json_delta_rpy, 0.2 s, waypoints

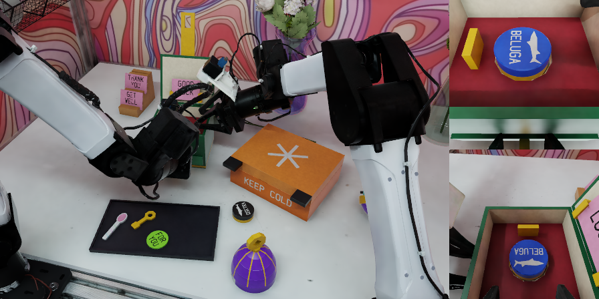R 392 88 103, -9 90 -43, 99 11 1, 44. L 320 128 45, 83 11 -55, 13 -99 -1, 29. Camera -243 -130 566, 74 20 -64, 26 -97 0

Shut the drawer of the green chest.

{"right": {"position": {"x": -0.8, "y": -1.2, "z": -3.6}, "rotation": {"roll": -1.2, "pitch": 0.7, "yaw": -0.3}, "grip": 0.49}, "left": {"position": {"x": -6.1, "y": -2.4, "z": -12.7}, "rotation": {"roll": -0.4, "pitch": 1.4, "yaw": -0.4}, "grip": 0.32}}
